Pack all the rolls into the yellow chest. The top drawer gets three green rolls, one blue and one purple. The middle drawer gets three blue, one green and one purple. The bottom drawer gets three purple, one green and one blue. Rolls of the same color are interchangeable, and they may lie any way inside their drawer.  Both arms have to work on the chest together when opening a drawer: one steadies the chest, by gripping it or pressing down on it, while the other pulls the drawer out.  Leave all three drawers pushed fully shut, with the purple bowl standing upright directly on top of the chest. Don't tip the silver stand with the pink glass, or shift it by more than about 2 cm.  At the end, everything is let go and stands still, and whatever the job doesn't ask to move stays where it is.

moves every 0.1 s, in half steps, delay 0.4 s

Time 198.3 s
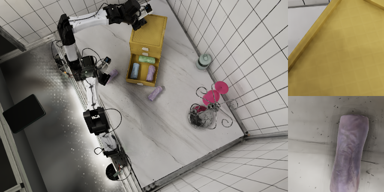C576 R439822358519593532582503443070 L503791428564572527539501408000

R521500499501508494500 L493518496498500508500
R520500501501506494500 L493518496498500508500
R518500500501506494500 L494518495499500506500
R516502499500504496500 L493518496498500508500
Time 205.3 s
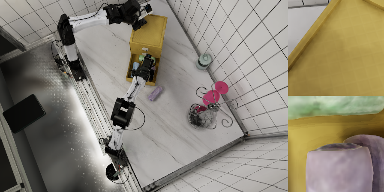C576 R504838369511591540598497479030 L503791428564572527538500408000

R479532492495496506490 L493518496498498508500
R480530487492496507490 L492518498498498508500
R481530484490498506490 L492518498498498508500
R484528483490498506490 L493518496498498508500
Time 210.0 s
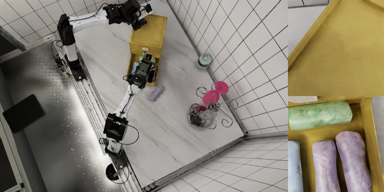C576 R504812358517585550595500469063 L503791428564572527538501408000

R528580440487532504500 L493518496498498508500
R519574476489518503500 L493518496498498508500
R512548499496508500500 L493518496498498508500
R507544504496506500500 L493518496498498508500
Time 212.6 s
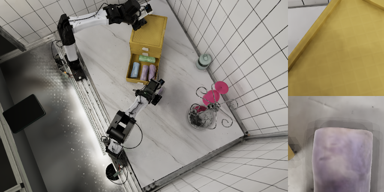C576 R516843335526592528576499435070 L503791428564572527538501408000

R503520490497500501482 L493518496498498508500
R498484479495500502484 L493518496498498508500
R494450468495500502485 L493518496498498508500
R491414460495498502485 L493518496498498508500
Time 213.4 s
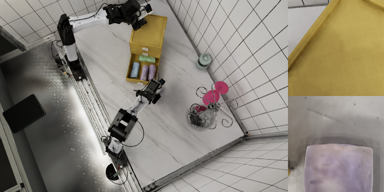C576 R517845335527592530575499434031 L503791428564572527538501408000

R497486489 L493518496498498508500
R500484496 L493518496498498508500
R501482498 L493518496498498508500
R502482501 L493518496498498508500
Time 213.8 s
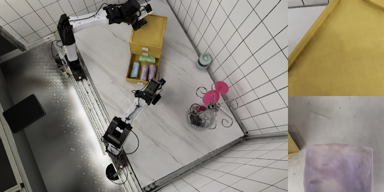C576 R517833332528591530575499434031 L503791428564572527538501408000

R503480504 L493518496498498508500
R504480505506500496490 L493518496498498508500
R504484505 L493518496498500508500
R503492504 L493518496498500508500
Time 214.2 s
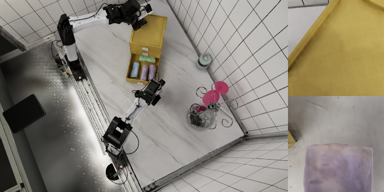C576 R516834331526592528575498434031 L503791428564572527538501408000

L493518496498498508500
R501502503 L493518496498498508500
R501502503 L492518498498498508500
L493518496498498508500
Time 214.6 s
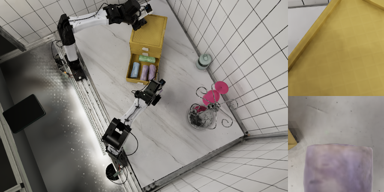C576 R517831331528592529576498435031 L503791428564572527538501408000

R499504502 L493518496498498508500
R500504500 L493518496498498508500
R498506499 L493518496498498508500
R498506499 L493518496498498508500
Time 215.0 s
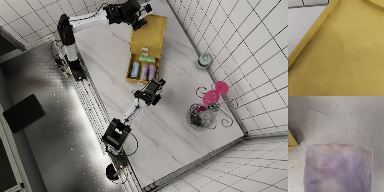C576 R517831331528591530576498435031 L503791428564572527538501408000

R498506499 L493518496498498508500
R496506498 L493518496498498508500
R465476520497484487490 L493518496498498508500
R434446545495470475490 L493518496498498508500
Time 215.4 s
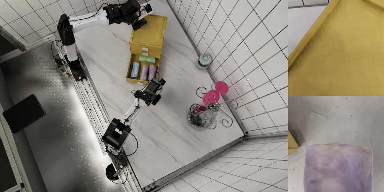C576 R517830331528591531576498435031 L503791428564572527538501408000

R418430582496460464490 L493518496498498508500
R418422608499458459490 L493518496498498508500
R445432625500466460490 L493518496498498508500
R463456629498472461490 L493518496498498508500
R471486631492474462490 L493518496498498508500
R470502629489472461490 L493518496498498508500
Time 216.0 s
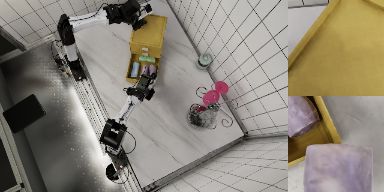C576 R506825340532588535584491447031 L503791428564572527538501408000

R475514620490472461490 L493518496498498508500
R478522613494472463490 L493518496498498508500
R499560564496482473490 L493518496498498508500
R514590525496490482490 L493518496498498508500
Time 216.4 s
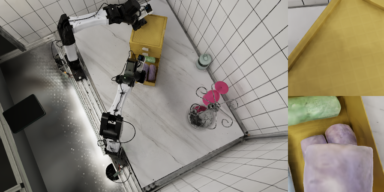C576 R498816364540580545589476462031 L503791428564572527538501408000

R518588500497496489490 L493518496498498508500
R513576497497498492490 L493518496498500508500
R513546505501500494490 L493518496498500508500
R512526506501500494490 L493518496498498508500
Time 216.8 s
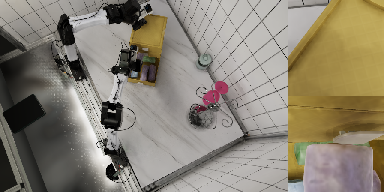C576 R494820379545575549589463474031 L503791428564572527538501408000

R513518505 L493518496498498508500
R511520501 L493518496498498508500
R511522497 L493518496498498508500
R511524497496502495490 L493518496498498508500
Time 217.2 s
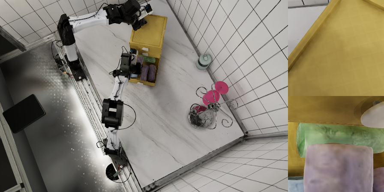C576 R494829378545574550589461477030 L503791428564572527538501408000

R509522496 L493518496498498508500
R505520494 L493518496498498508500
R502510496 L493518496498498508500
L493518496498498508500
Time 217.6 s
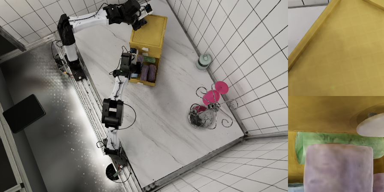C576 R495829379546573550589461477030 L503791428564572527538501408000

L493518496498498508500
L493518496498498508500
L493518496498498508500
R499498502502500501518 L493518496498498508500
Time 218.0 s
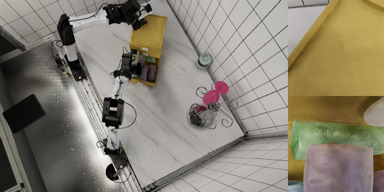C576 R496832378547574548588459477030 L503791428564572527538501408000

R499498502502500501518 L493518496498498508500
R499498502500500500514 L493518496498498508500
L493518496498498508500
L493518496498498508500
L493518496498498508500
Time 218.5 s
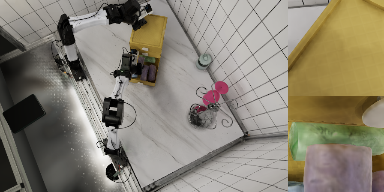C576 R496832378547573549588459477040 L503791428564572527538501408000

R494450504 L493518496498498508500
R488400505 L493518496498500508500
R481376479511498505500 L493518496498500508500
R476376445520496510500 L493518496498498508500
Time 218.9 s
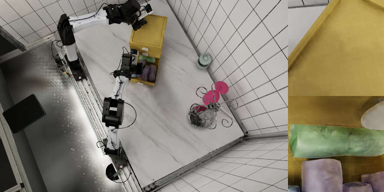C576 R496832379547573549588459476047 L503791428564572527538501408000

R467414389529494517500 L493518496498498508500
R459440369541490525500 L493518496498498508500
R464466365551490528513 L493518496498498508500
R471472377560490528513 L493518496498498508500
